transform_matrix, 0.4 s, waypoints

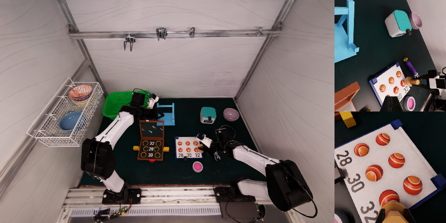R 254 -157 71, 37 57 -74, 86 -51 3, 22. L 381 86 242, 32 -75 -57, -43 -66 62, 0. Camera -129 57 874, 65 0 -76, -1 -100 -1
right matrix: 0.359 0.859 0.365 0.254 0.644 -0.511 0.570 -0.157 0.676 0.031 -0.736 0.071; gripper: 0.022
left matrix: 0.845 -0.426 0.323 0.381 -0.042 -0.655 -0.754 0.086 0.533 0.624 -0.572 0.242; gripper: 0.000

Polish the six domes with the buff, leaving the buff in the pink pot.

right matrix: 0.330 0.864 0.379 0.259 0.634 -0.501 0.589 -0.151 0.699 0.046 -0.714 0.130; gripper: 0.000
left matrix: 0.845 -0.426 0.324 0.380 -0.042 -0.656 -0.754 0.086 0.533 0.623 -0.572 0.242
